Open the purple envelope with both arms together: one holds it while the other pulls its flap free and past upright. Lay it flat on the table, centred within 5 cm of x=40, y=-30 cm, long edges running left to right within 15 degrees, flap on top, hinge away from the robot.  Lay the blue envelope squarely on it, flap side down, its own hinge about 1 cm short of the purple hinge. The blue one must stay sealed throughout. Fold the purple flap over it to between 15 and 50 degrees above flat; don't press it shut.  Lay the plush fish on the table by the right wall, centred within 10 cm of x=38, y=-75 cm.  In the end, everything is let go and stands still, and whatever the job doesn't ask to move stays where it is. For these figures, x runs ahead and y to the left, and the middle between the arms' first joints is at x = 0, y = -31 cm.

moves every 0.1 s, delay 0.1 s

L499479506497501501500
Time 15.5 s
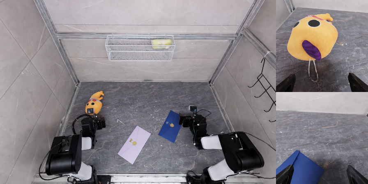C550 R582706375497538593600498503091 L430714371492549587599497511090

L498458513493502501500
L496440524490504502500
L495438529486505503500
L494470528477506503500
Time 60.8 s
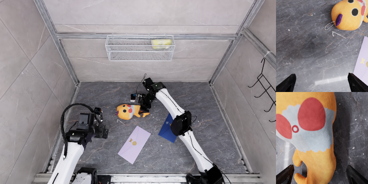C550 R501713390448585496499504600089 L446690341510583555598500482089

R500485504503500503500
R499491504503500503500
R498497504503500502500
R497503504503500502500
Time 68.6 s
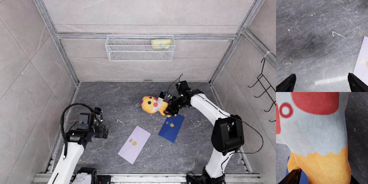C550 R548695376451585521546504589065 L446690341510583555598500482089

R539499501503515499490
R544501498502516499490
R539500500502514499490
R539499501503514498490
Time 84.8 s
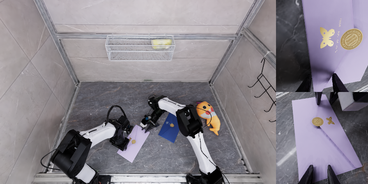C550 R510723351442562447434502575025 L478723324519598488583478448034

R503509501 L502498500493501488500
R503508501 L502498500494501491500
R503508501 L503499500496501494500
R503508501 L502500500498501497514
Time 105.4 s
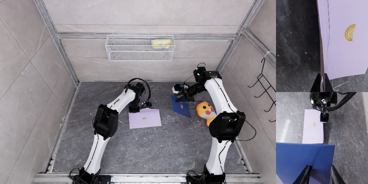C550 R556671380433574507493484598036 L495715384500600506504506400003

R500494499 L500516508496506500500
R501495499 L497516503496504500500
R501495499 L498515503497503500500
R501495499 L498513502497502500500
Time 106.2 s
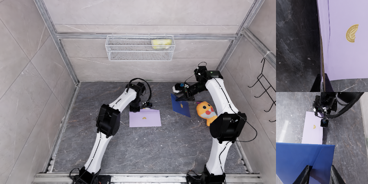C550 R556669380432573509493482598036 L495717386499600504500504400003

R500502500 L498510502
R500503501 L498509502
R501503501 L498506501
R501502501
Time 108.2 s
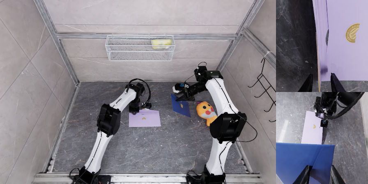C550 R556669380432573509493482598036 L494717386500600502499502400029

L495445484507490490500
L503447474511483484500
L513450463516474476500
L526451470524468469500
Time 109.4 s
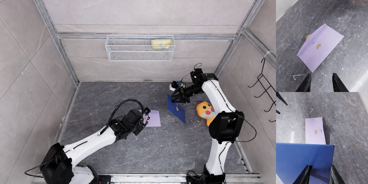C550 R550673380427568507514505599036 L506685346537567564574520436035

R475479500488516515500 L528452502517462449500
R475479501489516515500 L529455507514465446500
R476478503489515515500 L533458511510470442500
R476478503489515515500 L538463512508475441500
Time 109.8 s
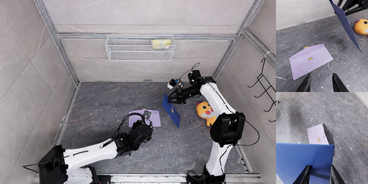C550 R545673379423563509527519594036 L515677343539545580591495459035

R476478503489515515500 L527471510506482454500
R476478503489515515500 L514476508505488468500
R477477503490515515500 L503478507504492480500
R477476505490515515500 L500483505503494487500
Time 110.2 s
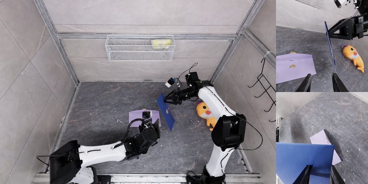C550 R539673379419556513540538584036 L524672345540526588588462471035

R483477505494511513500 L500489504502496492500
R488477505499506510500 L500492503502496494500
R492478504502502507500 L500494502502497496500
R494480502504500506500 L501497501
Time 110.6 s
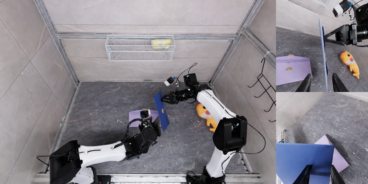C550 R536672381417552518545547576035 L523669346538522590586457474035

R494481500504499505500
R494481500505499505500 L502501500
R495483499505499504500
R497488499504499502500
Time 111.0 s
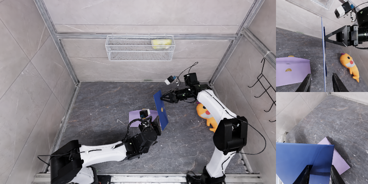C550 R535668381415549519544547577035 L523669346537521590586456475035

R498495500
hold
R500503501
R500503501
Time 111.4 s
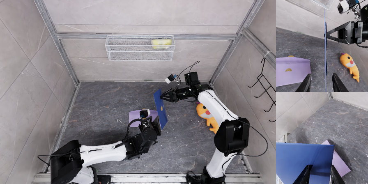C550 R535666381414548519543546578035 L523669346537521590586456475035

R500503501
R500503501
R500503501
R501503501
R501503501
R501503501
R501503501
R501502501
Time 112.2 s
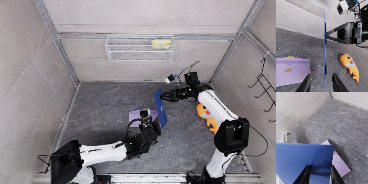C550 R535666380414548519543546578035 L524669346537521590586456475035

R501502501
R501502501
R501502501 L506501508
R501502501 L511501514
R501502501 L511501514
R501502501 L507501516500501499495
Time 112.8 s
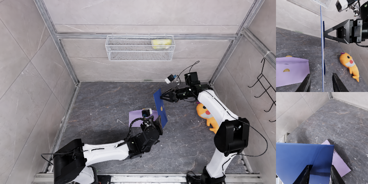C550 R535666380414548519543546578035 L526670348538522590587457475035

R500502502 L504499516501500499495
R500501502 L505497516
L504496512
L503496511
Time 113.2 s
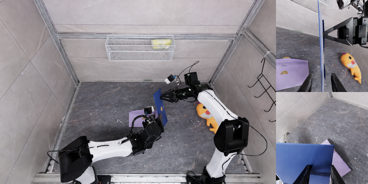C550 R535667381414548519543546578035 L529672352537524590587457475031

L502495511
L502495513
L502496513
L502496513
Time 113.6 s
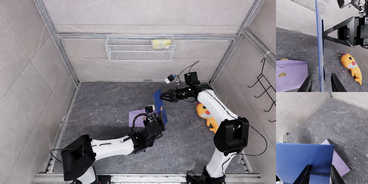C550 R535667381415548519543546578035 L530672354537524590587457475031

L502496510
L501495507502500498495
L499494505502500498495
L498494505502500498490
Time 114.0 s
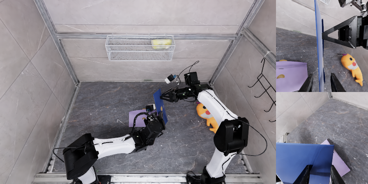C550 R535667381415548519543546578035 L531672355538524589587457475027

L498494505502500498490
L498495504501500498492
L499497502
hold
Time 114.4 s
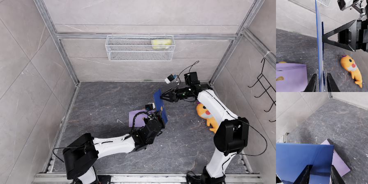C550 R535667381415548519543546578035 L530671357538522590586456474016

hold
hold
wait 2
L499500500500500500495
L499500500500500500495
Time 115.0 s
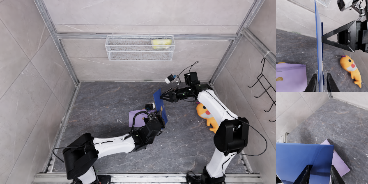C550 R535667381415548519543546578035 L530671357538522590586456474014

L499500500500499500493
L499500500500500500494
L500500500500500500495
hold
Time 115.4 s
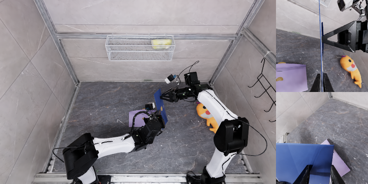C550 R535667381415548519543545578035 L530671357538522590586456474003

hold
hold
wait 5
R500501499499500501519
R500501499499500501519
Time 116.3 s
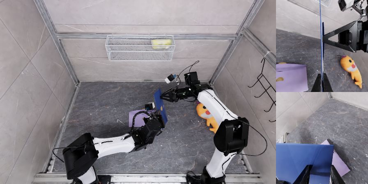C550 R535666381415548519543545578042 L530671357538522590586456474002

R500501499499500500512
hold
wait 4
R522490497
R544479495
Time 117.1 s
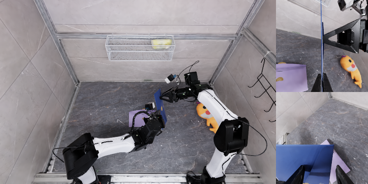C550 R535667380415549519543546577053 L530671357538522590586456474002

R561473504
R569472514
R557490514501495500500 L494507500504504515500
R544506509498492499500 L489514501507509529500
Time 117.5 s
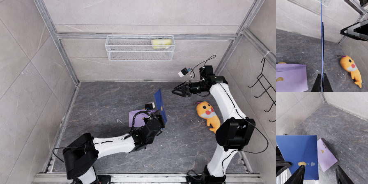C550 R555657386416548525547542578053 L530671357538522590586457474002

R522520500498489498495 L484522501509514541500
R506523497501488497495 L480525503510516547500
R493528494504488496492 L479526503511517551500
R487530497507488494492 L480528501511518553500
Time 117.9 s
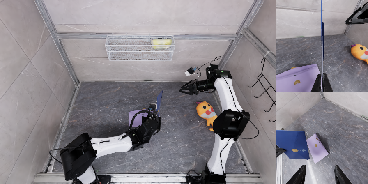C550 R564663390416551519543540581047 L526677358540528587591497459002

R484537501508488493492 L480530500511518554500
R485540505510488491492 L479531500511518554500
R487543508511489490492 L478531500511518554500
R488546510511490490492 L478530500510518554500
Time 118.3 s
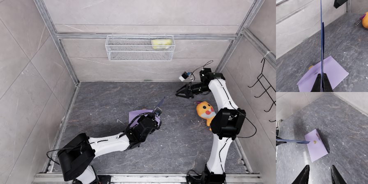C550 R559671390417554514536533587036 L521683359539537585576539448002

R488547510510490489492 L479529501510517551500
R488547511511490489492 L479529502509516548500
R488546511511490489492 L480534503508515544500
R489547510511490489492 L481538505507513541500
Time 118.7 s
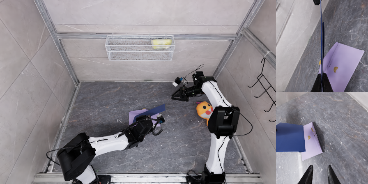C550 R555684391421560511530522593024 L517689359534543583540573445002

R489546511511490489492 L485544507505510534500
R489547510510490490492 L489545509504508527500
R489547510510490490493 L492540510504505519500
R489547509510490489494 L494534511504503514500
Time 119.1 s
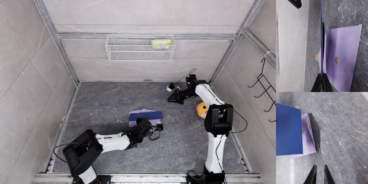C550 R550697394426566509521510597011 L513703361528550582504584446002

R493535507508492492495 L496524509503501508500
R497522504505495494495 L496518507502500504500
R500512503503497496495 L495515505
R502509501501499497500 L494516504
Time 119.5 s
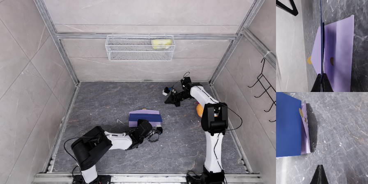C550 R548704396429570509516502599000 L514708362528550582498586449002

R501509500 L493515503
R501508499 L493513502
R500508498499499498506 L494509502
R500507498 L494508502
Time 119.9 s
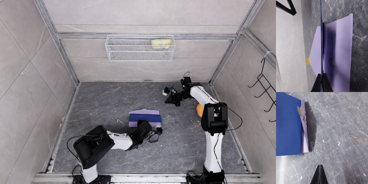C550 R549704396430571510515501599000 L514710362528549582497586449002

R500506498 L493509502
R499503498 L493510501
R499500498 L494509501
R499499498 L496506500
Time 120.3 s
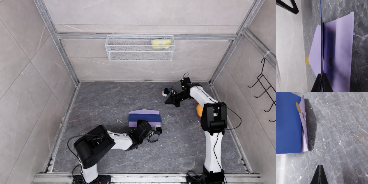C550 R549706396431571509515501599000 L513711363527550582497586449002

L498502501
hold
R500498500
R500498501
R500498501
R500498501
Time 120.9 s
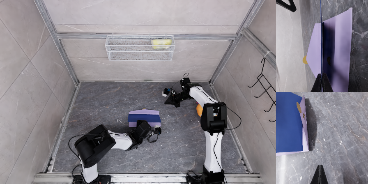C550 R548707396431572509515502599000 L512712363526550583497586449002

R500498501
R500498501
R500498501 L502500501
R500498501 L505500502500499500500
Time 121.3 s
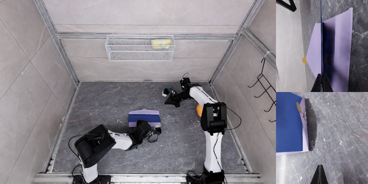C550 R548707396431572509515502599000 L512712363526550583498586449002

R500498501 L507500503
R500498501 L510497505
R500498501 L511494504
R500498501 L510493503
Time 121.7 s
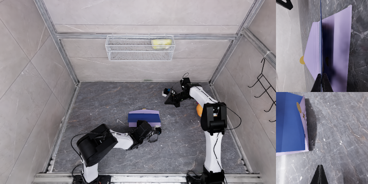C550 R548707396431572509515502599000 L513713364524550583499586448002

R500498501 L507495500
L507496500
R500498500 L507496500501501500513
R500498500 L507497500501501500513
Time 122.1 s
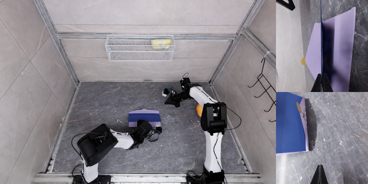C550 R548707396431572509515502599000 L513713364524550583499586449005

R500498500 L505498500500501500524
L504499499500501500516
L502500499500501500524
L501501498500501500516
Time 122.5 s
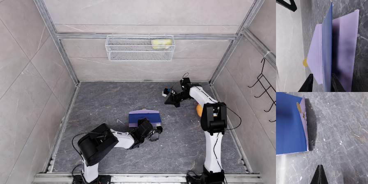C550 R548707396431572509515502599000 L514712365524550583499586449036

L501502499500500500523
L500502499500500500515
L500502499500500500509
hold
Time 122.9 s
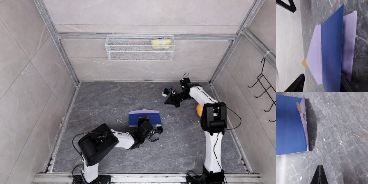C550 R548707396431572509515502599000 L514713365524550583499586449059

hold
hold
L500501493
L500501488
L500502484
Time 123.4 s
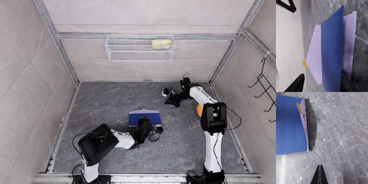C550 R548707396431572509515502599000 L514713364525550583499586449059

L497501488
L496497491
L496495493
L497494491
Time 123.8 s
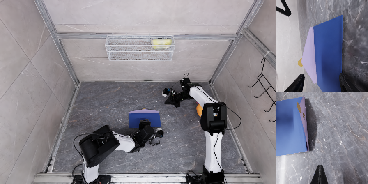C550 R548707396431572509515502599000 L515715360525551582497585448059

L497493491
L498491490
L498490493
L497489495
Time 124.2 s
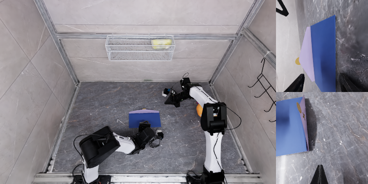C550 R548707396431572509515502599000 L515716357524551582497585448059

L497490498
L496491499
L497491499
L497491499
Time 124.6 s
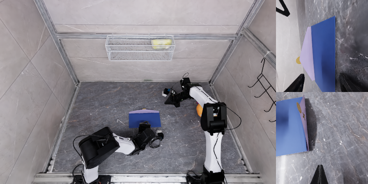C550 R548707396431572509515502599000 L514715356524551583497586448059

L498492500
L499496500
hold
L499502499
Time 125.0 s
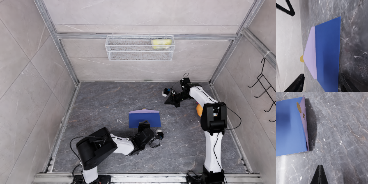C550 R548707396431572509515502599000 L514713356525549583499586449059

hold
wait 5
R486503499 L496493494
R472506498 L492486488
R459510495 L484474485
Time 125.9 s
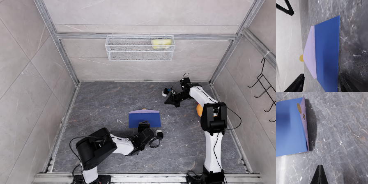C550 R547706396431571509515502599000 L513713355525549583499586449059

R453512495 L477466487
R455513497 L464464491
R459513501 L454466494498500504500
R462515503501503498500 L445475496494496502500
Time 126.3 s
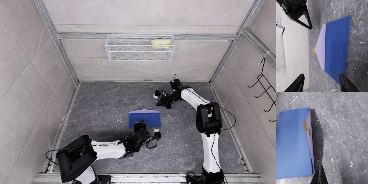C550 R530708393429570506511502599000 L505696351527545585505588452059

R461518503500503498500 L443482495491494500500
R465520501500503498500 L448495491486490494506
R470523500499503497500 L451506488482486489506
R483524498498504497500 L454515485478480482508
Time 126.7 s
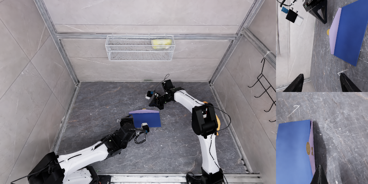C550 R517707391428569507510500600000 L488686351521547586519584450065

R493525496497504497500 L454518484476475477505
R501525493497504496500 L454517484475472473508
R502518492499503497500 L454513484475470471506
R501511491501502497500 L455508484476469469509
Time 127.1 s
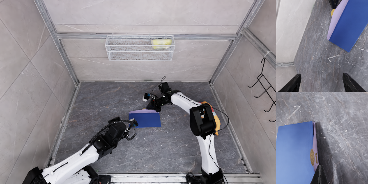C550 R516712388429570506512504599000 L474689348511558581548568444073

R499504491503502498500 L458503484477469468506
R498501494504502499500 L460503484477470467508
R498502497503502499500 L461504483477471467505
R499506498503502499500 L463504481477472466508
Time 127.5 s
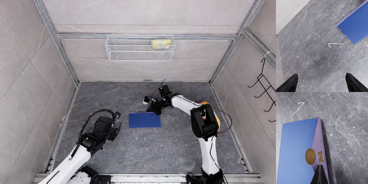C550 R516713384429571506512504599000 L457689346504570571583538458083

R500508498502502498500 L466503480477473466506
R500508498502502498500 L484502484483483474500
R499505502502501498500 L500501488489494483500
R498503503502501498500 L511502492493502490500
